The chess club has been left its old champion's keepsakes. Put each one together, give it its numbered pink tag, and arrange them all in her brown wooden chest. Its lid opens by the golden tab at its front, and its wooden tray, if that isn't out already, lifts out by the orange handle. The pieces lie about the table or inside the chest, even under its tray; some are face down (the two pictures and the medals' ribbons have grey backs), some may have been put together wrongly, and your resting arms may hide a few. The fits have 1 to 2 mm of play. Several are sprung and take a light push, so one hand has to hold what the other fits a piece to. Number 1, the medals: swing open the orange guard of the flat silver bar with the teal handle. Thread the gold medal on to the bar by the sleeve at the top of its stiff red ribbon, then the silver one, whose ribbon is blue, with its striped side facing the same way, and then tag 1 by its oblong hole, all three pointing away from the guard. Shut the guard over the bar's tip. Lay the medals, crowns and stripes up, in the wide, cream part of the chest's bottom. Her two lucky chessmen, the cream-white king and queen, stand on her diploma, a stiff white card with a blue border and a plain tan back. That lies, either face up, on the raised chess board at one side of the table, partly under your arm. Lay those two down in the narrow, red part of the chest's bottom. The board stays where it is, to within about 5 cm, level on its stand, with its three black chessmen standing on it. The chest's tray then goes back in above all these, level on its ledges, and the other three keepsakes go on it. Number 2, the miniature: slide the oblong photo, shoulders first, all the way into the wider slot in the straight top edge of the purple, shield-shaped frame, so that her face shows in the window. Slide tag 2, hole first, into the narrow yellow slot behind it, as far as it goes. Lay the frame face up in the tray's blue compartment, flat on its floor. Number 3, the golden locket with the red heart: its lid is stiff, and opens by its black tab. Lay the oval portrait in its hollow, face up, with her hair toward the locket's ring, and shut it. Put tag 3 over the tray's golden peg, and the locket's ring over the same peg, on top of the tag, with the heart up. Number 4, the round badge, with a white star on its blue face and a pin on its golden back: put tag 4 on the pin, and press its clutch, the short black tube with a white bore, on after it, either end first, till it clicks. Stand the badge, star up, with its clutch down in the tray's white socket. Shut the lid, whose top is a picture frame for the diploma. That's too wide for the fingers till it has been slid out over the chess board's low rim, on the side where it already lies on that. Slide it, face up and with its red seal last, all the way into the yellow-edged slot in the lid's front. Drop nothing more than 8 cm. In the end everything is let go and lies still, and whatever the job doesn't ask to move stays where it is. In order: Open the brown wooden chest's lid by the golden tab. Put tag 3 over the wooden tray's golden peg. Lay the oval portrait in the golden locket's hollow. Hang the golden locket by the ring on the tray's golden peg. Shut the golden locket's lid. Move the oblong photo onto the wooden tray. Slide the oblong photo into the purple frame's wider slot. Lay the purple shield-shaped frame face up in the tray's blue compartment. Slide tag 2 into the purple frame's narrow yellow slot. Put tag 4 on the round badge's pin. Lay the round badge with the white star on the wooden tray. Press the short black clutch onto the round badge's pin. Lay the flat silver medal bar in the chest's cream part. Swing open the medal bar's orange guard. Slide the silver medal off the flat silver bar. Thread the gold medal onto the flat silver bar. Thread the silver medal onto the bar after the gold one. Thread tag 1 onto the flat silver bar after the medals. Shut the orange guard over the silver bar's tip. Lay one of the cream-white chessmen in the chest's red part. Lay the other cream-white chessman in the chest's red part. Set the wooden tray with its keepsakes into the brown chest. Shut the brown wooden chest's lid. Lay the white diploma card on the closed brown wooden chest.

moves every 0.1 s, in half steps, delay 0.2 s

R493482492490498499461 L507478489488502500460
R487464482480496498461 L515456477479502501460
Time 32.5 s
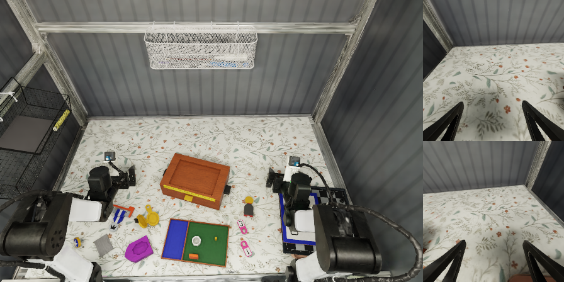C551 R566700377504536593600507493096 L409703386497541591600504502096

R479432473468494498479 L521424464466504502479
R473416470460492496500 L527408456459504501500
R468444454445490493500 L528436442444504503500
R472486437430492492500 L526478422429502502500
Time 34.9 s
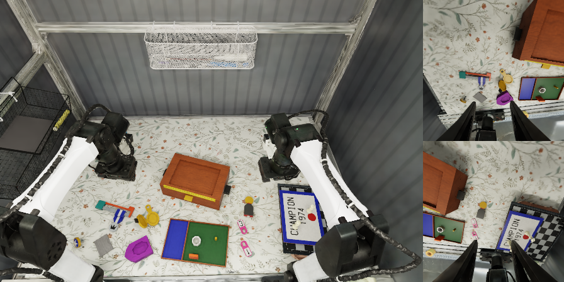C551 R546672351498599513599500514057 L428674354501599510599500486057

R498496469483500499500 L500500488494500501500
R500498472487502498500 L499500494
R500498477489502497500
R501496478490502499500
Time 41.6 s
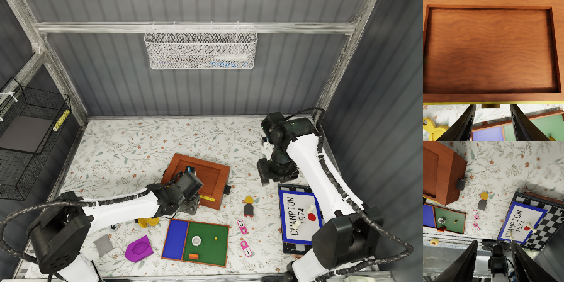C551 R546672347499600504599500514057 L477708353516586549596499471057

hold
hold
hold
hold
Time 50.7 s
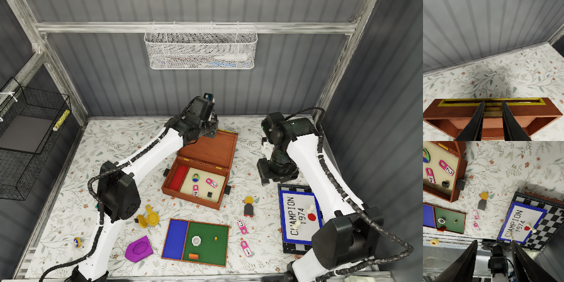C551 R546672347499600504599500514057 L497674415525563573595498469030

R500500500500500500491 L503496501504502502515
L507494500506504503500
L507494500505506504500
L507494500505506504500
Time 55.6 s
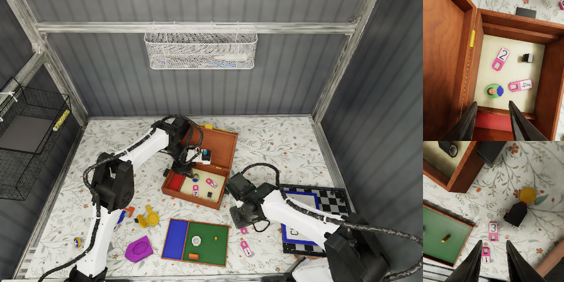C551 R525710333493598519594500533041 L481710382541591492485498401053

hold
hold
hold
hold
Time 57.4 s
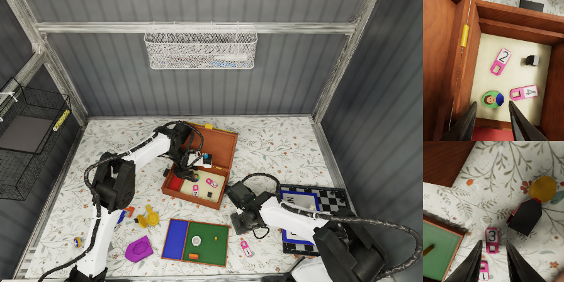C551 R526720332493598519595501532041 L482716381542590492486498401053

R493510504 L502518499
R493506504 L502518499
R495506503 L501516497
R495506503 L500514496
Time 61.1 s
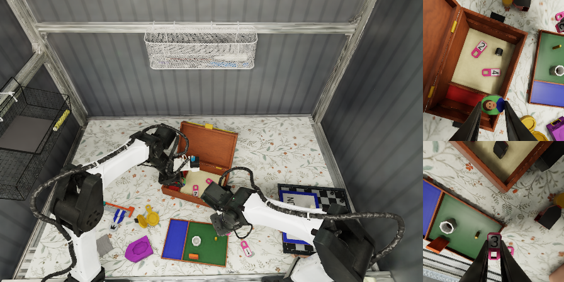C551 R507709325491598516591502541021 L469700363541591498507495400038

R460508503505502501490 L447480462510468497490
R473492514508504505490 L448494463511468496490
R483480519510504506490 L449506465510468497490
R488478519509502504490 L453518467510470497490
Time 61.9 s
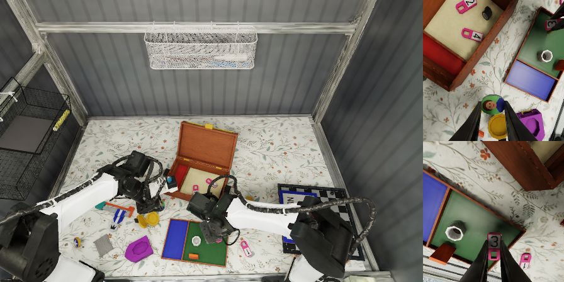C551 R501713324492598515591501541021 L451706342538592508535494407038

R504494502 L485506506514486496490
R503494501 L482510501511486496490
R502496499 L485506502510488497490
R502496499 L489502509511490496490
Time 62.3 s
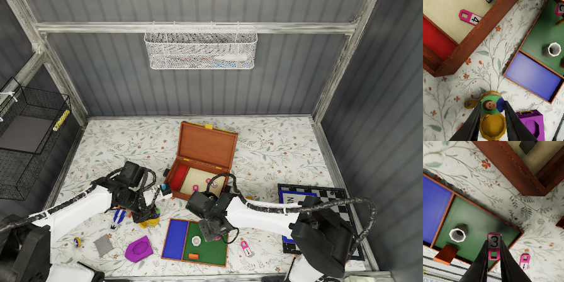C551 R500713325492598517592500540021 L448710338538592512541495409038

L492500510511490496490
L492498510510492497490
L492498510510492497490
L492498510511492498490
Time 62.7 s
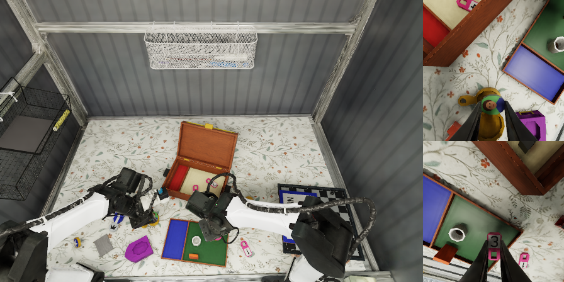C551 R501712324493598517592500540021 L446712337538592514545495411038

L491498508511492498490
L494494510509494499490
L498488515510496497490
L499488517508498498490
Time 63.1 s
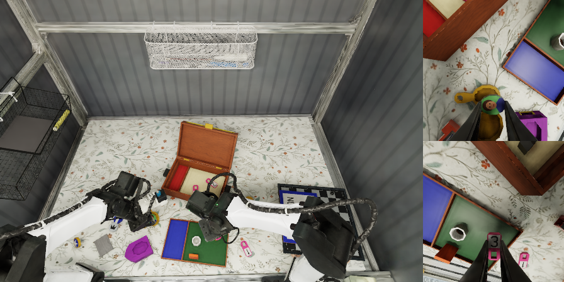C551 R501712324492598517592500540021 L445714335537592515547496412038

L500488516508498498490
L502488515508498498490
L502488515508498498490
L501488513508498498490
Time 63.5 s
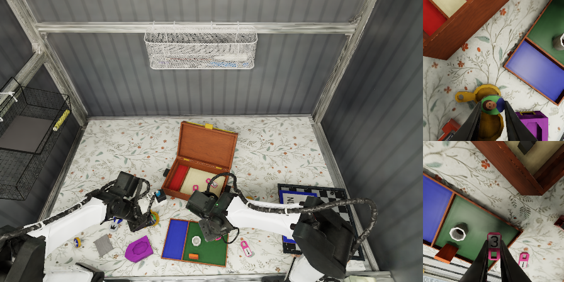C551 R501712324492598517592500540021 L445714336537591516547496412038

L500490512506498499490
L500494507
L500498504
hold
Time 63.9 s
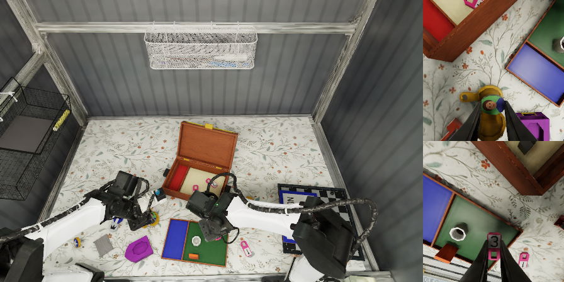C551 R501712324492598517592500540021 L445712337538591519548499412038

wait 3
R495504503504500502490
R490508503505502504490
R489510504506504503490
R492516502505504501490
R498522501
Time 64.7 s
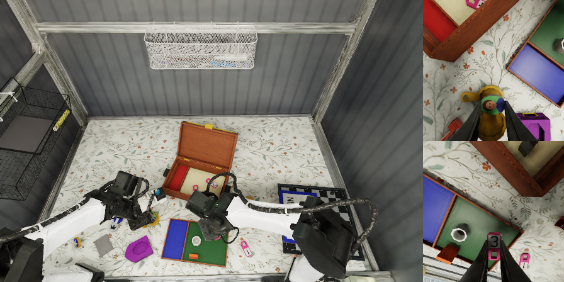C551 R499712325491598518592502539021 L445712338537591520548499412038

R504524500
R506524499
R508522498
R508520498
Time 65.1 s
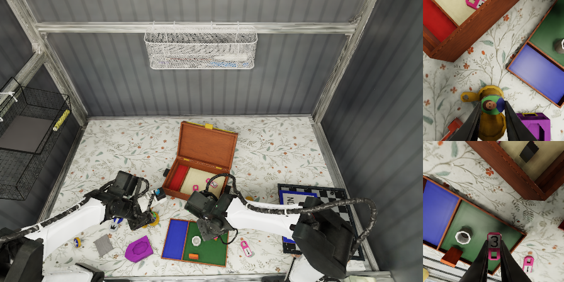C551 R498712325489597520592503538021 L445712338537591520548499412038

R508520498
R508520498
R508518498
R505514497
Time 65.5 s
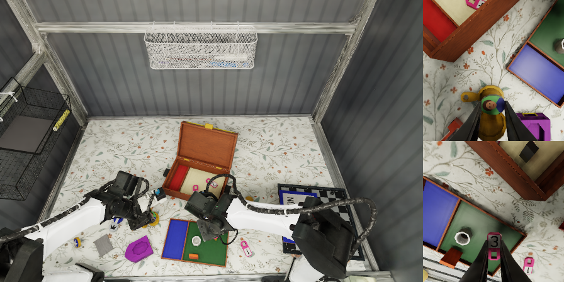C551 R499713325489597520592502538021 L445712338537591520548499412038

R503508498
hold
hold
hold
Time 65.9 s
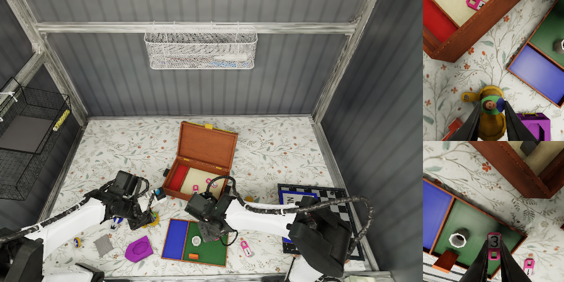C551 R499714325491598520592501538021 L445712338538591520548499412038

R500506500
R501510497
R501514497
R501514497
R500514500
R498516501
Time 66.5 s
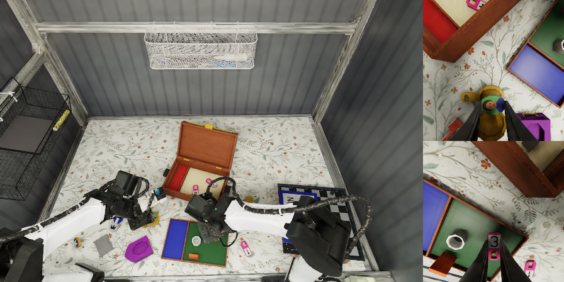C551 R500716325492598520592500538021 L445712338538591520548499412038

R498514501
R498514501
R498514501
R498514501
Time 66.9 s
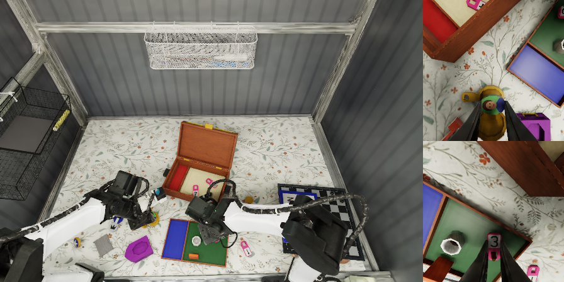C551 R500719325492598520592500538021 L445712338538591520548499412038

R498508501
R500500500
hold
R500498500
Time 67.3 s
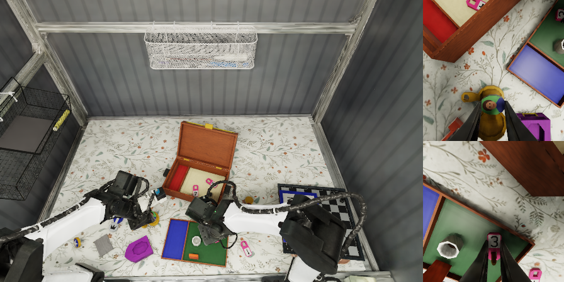C551 R500720325492598520592500538021 L445712338538591520548499412038

hold
L498508504
L498512508
L498512508
L497512506
L498514504
L498514501
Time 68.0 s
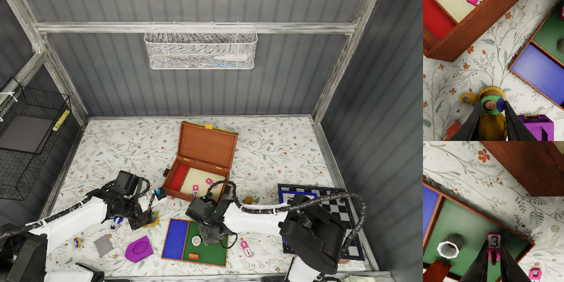C551 R500720325492598520592500538021 L445714339537591519549498413038

L498520497
L496526493
L496526489
L495522487
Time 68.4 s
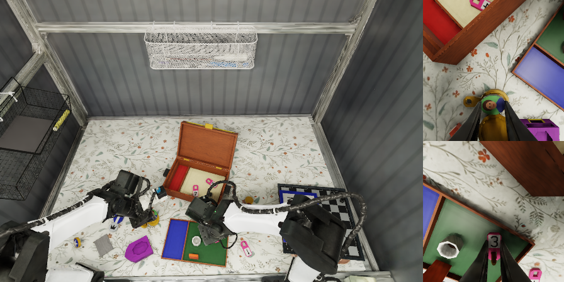C551 R500720325492598520592500538021 L445715340538590521549500413038

L496516489
L496514489
L495514487
L495512487
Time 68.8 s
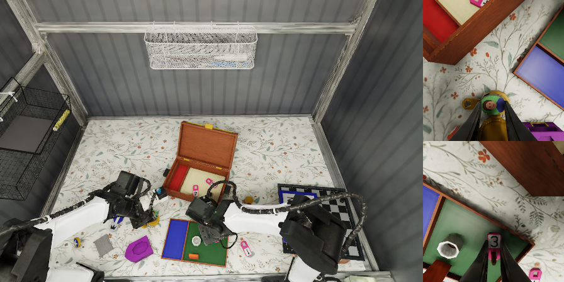C551 R500720325491598520592500538021 L445716340538590521549500413038

L496506493
L498502497
hold
hold
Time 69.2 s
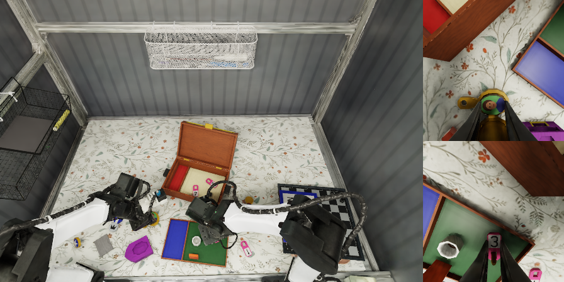C551 R500720325491598520592500538021 L444717339537591520549499413038

hold
L502504499
L500508500
L500510500
L500508500500502500490
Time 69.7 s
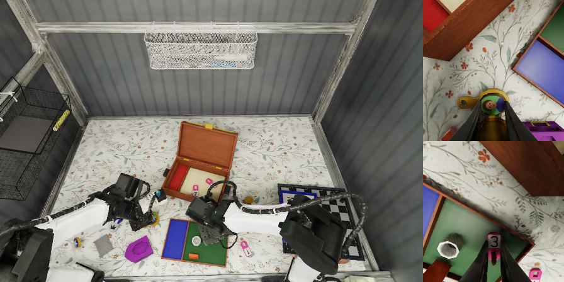C551 R500720325491598520592500538021 L444718339537591520549499413038

L500506500
L499506498
L498506497
L498506497
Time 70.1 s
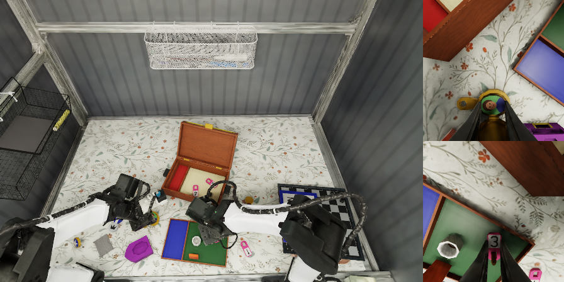C551 R500720325491598520592500538021 L444718339538590520548500412038

L500506496
L500506496
L500506496
L498506497
L500500500500500500490
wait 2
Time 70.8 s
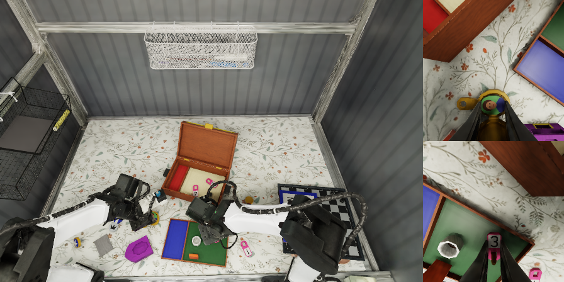C551 R500720325491598520592501538021 L444718339538590521548500412038

hold
R500500500499500498514 L500500500500500500514
R500500500499500498508 L500500500500500500508
R500500500499500498507 L500500500500500500507
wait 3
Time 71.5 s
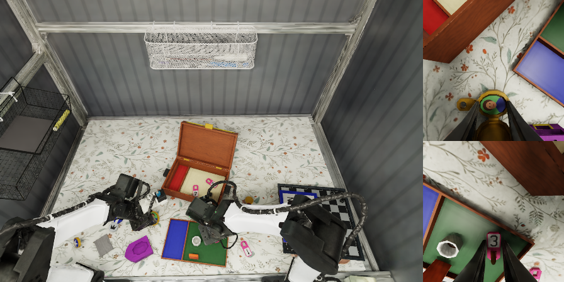C551 R500720324492598520592500538029 L445718339539590521547500412047

hold
R498484501 L496488498
R498468501 L496476498
R497454499 L495458499
R497444499 L494440501498498501500
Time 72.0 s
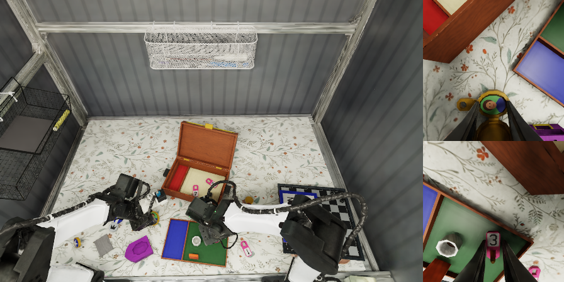C551 R500719324493598519592499538029 L444718339538590520547499412047

R499458498 L495432515497484502500
R502476496 L497438518492470502500
R506492494 L493452516486456504500
R504496495 L493458511482450506500
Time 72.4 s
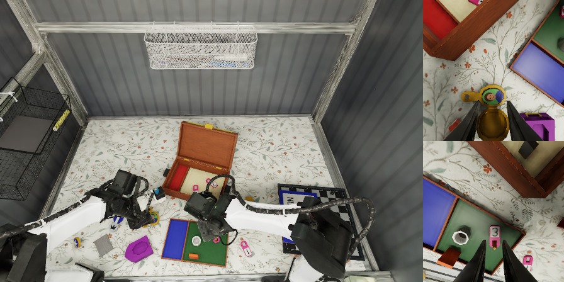C551 R499712325492598520592500538029 L443712340536591519551497414047

R501496497 L492460514481446507500
R498496501 L495462515480446505500
R498494501 L492468514478444506500
R498496501 L491472512478444506500
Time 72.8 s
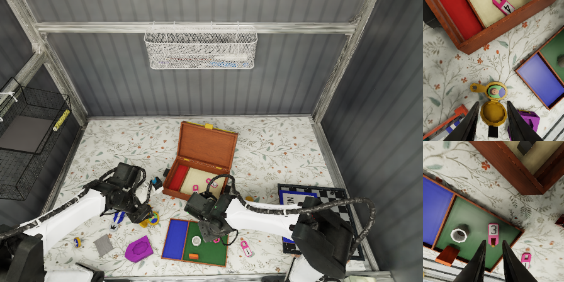C551 R500712324493598519592499538029 L442707342529594518570492429046

R498496501 L493474511478444506500
L494474513479444508500
L493476511479444508500
L494478510479444508500
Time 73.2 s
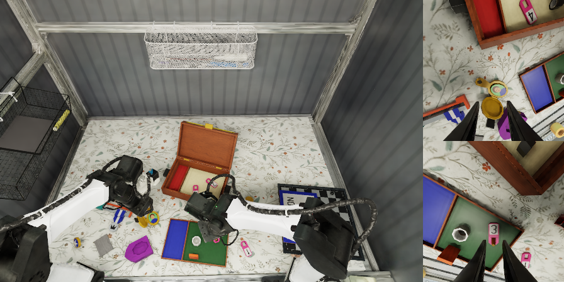C551 R500712324492598519592500538029 L441705344522597513586488450046

L492482510479444508500
L493486509479444508500
L492490510479444508500
L492492510479444508500
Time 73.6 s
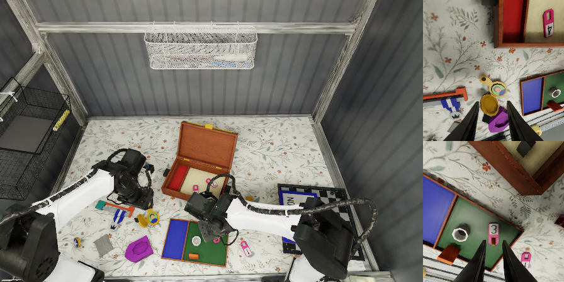C551 R500712324492598519592500538029 L440704346516598507596486474046

L492494510479444508500
L492496510479444508500
L489498509479444508500
L487500510479442508500
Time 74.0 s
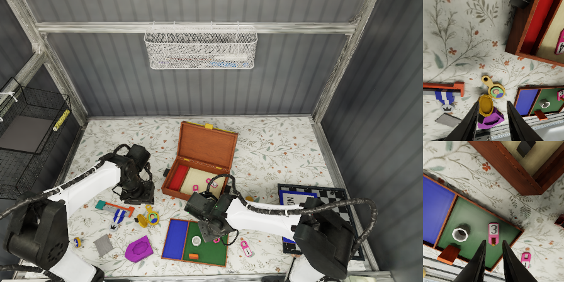C551 R500712324492598519592500538029 L440706348512599500599488499046

L489502509479446508500
L491502505481450507500
L495498503483458507500
L494498501483460507500
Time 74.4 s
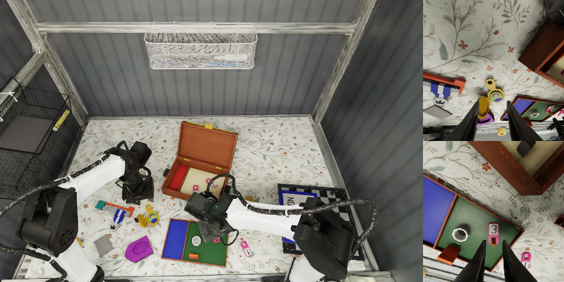C551 R500712324492598519592500538029 L439708350509599493597493525046

L495498503482460506500
L494500501482460506500
L495496499486470504500
L499490494490480503500
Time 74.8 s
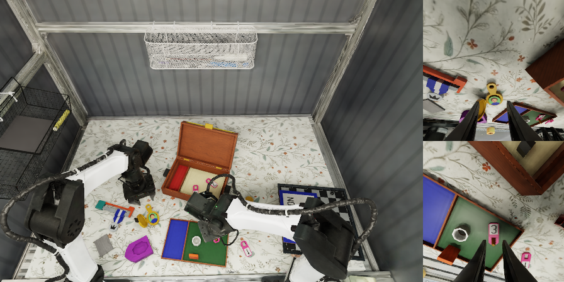C551 R500712324492598519592500538029 L438711351508599488591498541046

L500484493494488501500
L500484493496492500500
L501484495496494500500
L501484495496494500500
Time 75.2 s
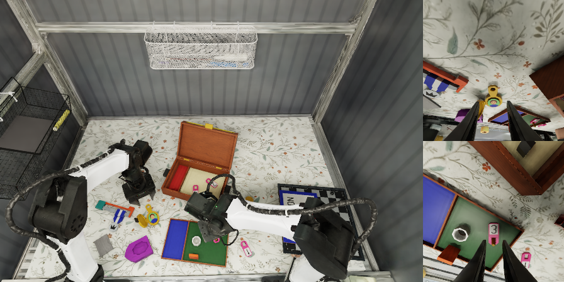C551 R500712324492598519592500538029 L437711351508599486588499547046

L500486496
L499492494
L499496494
hold
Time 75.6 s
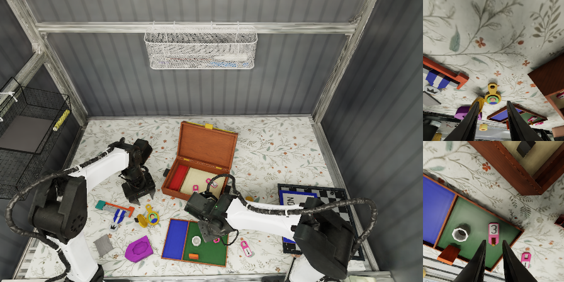C551 R500712324492598519592500538029 L437710351508599485587500549046

hold
hold
hold
hold
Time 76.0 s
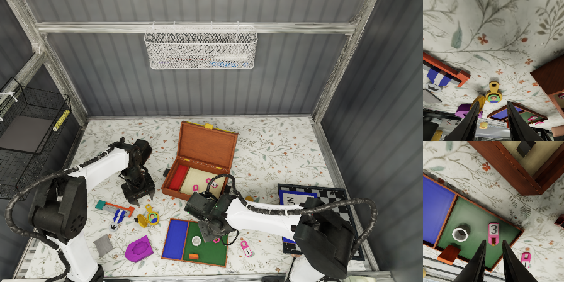C551 R500712324492598519592500538029 L437709351508598484587501549046

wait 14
L501518502502500499492
L503530501502500499492
L502540496500500500495
L502536492
L502536492
L502536492
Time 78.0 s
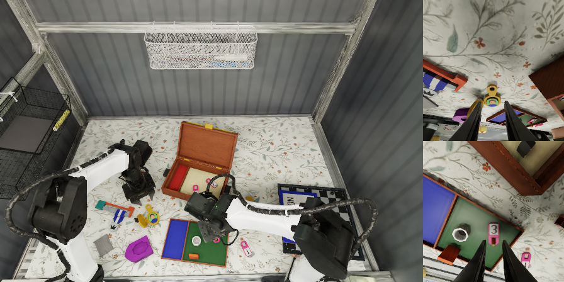C551 R500712324492598519592500538029 L438712351509599487587499549039

L500540488
L501540486494500501500
L502540487492500502500
L501542486492500502500
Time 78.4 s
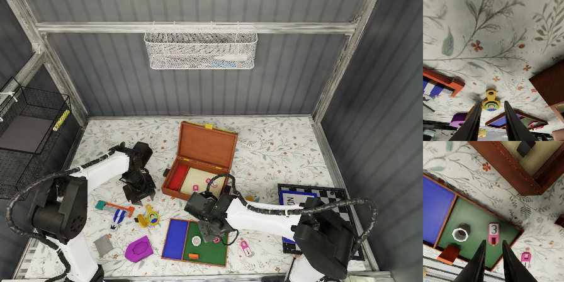C551 R500712324492598519592500538029 L438714352510599489587497549039

L501542486492500502500
L500538484490500503500
L500532484490500503500
L499528487490500503500
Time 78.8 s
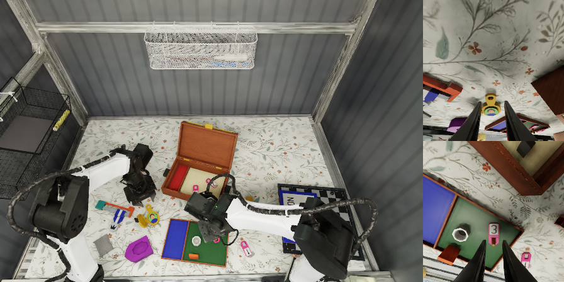C551 R500712324492598519592500538029 L438716352510599490587497549039

L498526485490500503500
L498526485490500503500
L500526484490500503500
L498522485492500502500
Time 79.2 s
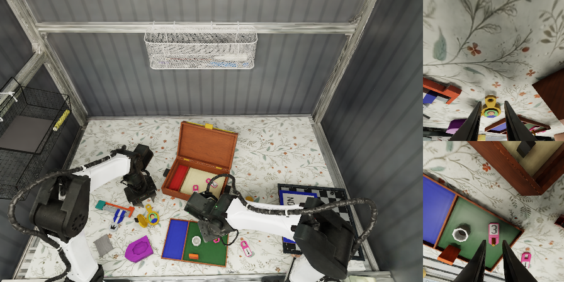C551 R500712324492598519592500538029 L438717352510599489587497549039

L498512489
L500504496
hold
hold
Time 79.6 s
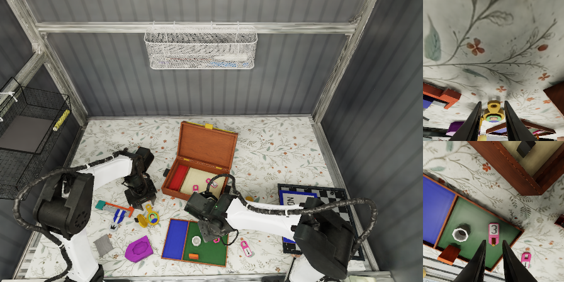C551 R500712324492598519592500538029 L437720351509599486587500549039

L502500499500500500461
L502500499500500500461
L502500499500500500482
L501500497500500500482
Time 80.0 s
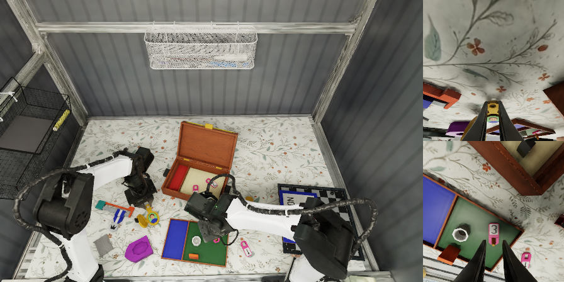C551 R500712324492598519592500538029 L437720351509599486587499549019

L501500497500500500482
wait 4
R486482499508494498500 L499486498
R474464499517488497500 L500470500
R460444498524482493500 L500458500
R458436499529480490500 L498444501
R476452503524486486500 L501444509
